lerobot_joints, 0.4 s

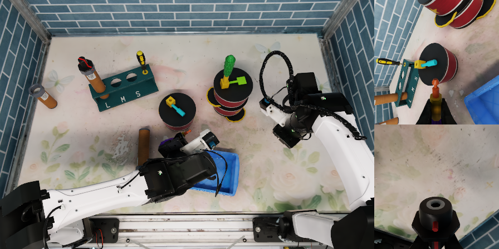R joints 4 83 67 -69 5 -37, 262 -300 127, 10 -8 -99, 65 -75 12, 20. L joints -68 92 59 -26 -49 6, 251 13 142, 82 -5 -57, -50 -52 -69, 14. Camera 10 -12 845, 37 1 -93, 0 -100 -1
{"right_j1.pos": 4.5, "right_j2.pos": 82.5, "right_j3.pos": 66.9, "right_j4.pos": -68.6, "right_j5.pos": 5.3, "right_j6.pos": -36.8, "right_grip.pos": 21, "left_j1.pos": -68.1, "left_j2.pos": 92.1, "left_j3.pos": 59.4, "left_j4.pos": -25.7, "left_j5.pos": -48.6, "left_j6.pos": 6.4, "left_grip.pos": 14}

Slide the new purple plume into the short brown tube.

{"right_j1.pos": 7.0, "right_j2.pos": 85.7, "right_j3.pos": 74.4, "right_j4.pos": -74.2, "right_j5.pos": 3.5, "right_j6.pos": -49.2, "right_grip.pos": 9, "left_j1.pos": -70.1, "left_j2.pos": 100.0, "left_j3.pos": 63.5, "left_j4.pos": -5.7, "left_j5.pos": -52.8, "left_j6.pos": 27.8, "left_grip.pos": 13}
